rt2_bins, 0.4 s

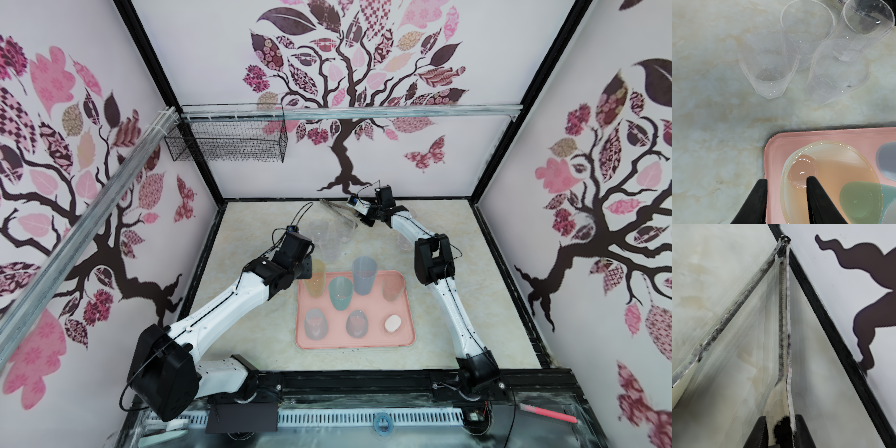R 646 -41 30, 56 58 -59, 83 -40 39, 17. L 309 166 177, 64 -7 -77, -3 -100 7, 26. Camera -138 47 896, 64 0 -77, -1 -100 -1

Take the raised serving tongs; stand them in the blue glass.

0 119 121 140 127 134 129 225 128 128 128 128 128 128 180
